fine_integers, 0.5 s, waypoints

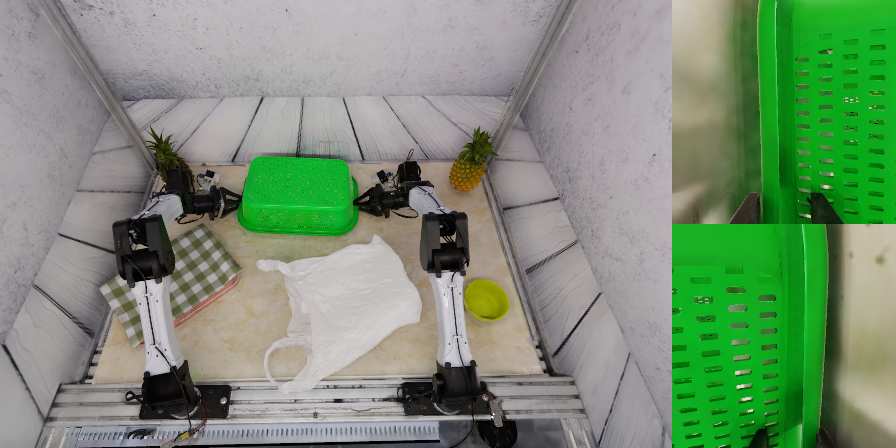R 558 -125 21, 16 89 -43, -2 -43 -90, 26. L 563 250 37, 36 -84 -40, 1 -43 90, 26. Camera -109 -49 923, 55 0 -83, -1 -100 0
55758,-12512,2073,-20139,1254,-1471,2631,56315,25046,3742,19884,2432,3650,2596

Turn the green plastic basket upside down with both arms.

54538,-17033,5418,-20357,1546,-1424,4202,56100,29143,7033,20206,2421,3841,4559
